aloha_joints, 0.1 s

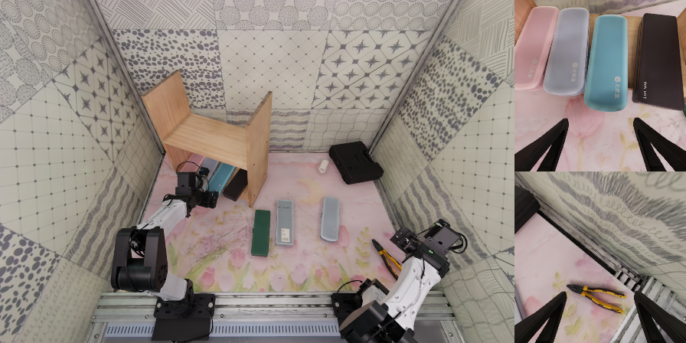R joints -51 44 36 -42 0 -1, 152 -485 152, 41 -50 -76, -77 -64 0, 92. L joints -1 86 50 -13 8 13, 393 273 110, 64 -17 -75, -28 -96 -2, 89. Camera -122 63 898, 63 -1 -78, 0 -100 1
[-0.021, 1.503, 0.881, -0.230, 0.134, 0.229, 0.97, -0.884, 0.764, 0.633, -0.732, -0.006, -0.018, 1.00]

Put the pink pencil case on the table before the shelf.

[0.204, 1.688, 1.130, -0.434, 0.341, 0.492, 0.99, -0.884, 0.764, 0.633, -0.732, -0.006, -0.018, 1.00]
